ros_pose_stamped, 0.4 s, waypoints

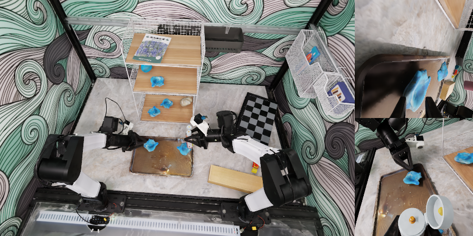R 276 -48 143, 9 92 -37, 95 -19 -25, 28. L 280 171 47, 27 -74 -61, 20 -58 79, 24. Camera -132 -21 894, 56 3 -83, 6 -100 1
right_pose: {position: {x: 0.2763, y: -0.0481, z: 0.1429}, orientation: {x: -0.683, y: -0.470, z: -0.361, w: 0.427}}
right_gripper: {position: 0.0276}
left_pose: {position: {x: 0.2803, y: 0.1709, z: 0.0465}, orientation: {x: 0.885, y: 0.152, z: 0.080, w: 0.433}}
left_gripper: {position: 0.0237}

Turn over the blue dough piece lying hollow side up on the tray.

right_pose: {position: {x: 0.2738, y: -0.0877, z: 0.1584}, orientation: {x: -0.652, y: -0.468, z: -0.420, w: 0.424}}
right_gripper: {position: 0.0000}
left_pose: {position: {x: 0.2736, y: 0.1721, z: 0.0288}, orientation: {x: 0.887, y: 0.163, z: 0.067, w: 0.426}}
left_gripper: {position: 0.0115}
